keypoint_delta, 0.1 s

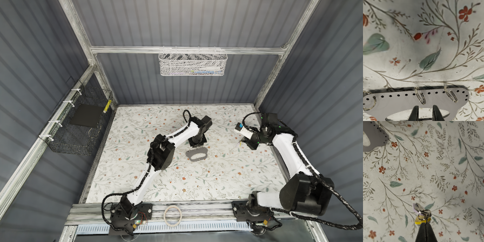R 351 709 436, -31 86 40, 55 -18 81, 1. L 107 834 470, 8 100 5, 96 -9 25, 16. Camera 876, 1 78 63, 100 -1 0

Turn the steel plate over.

R500500500502499503497501496 L498516502495500491504499494
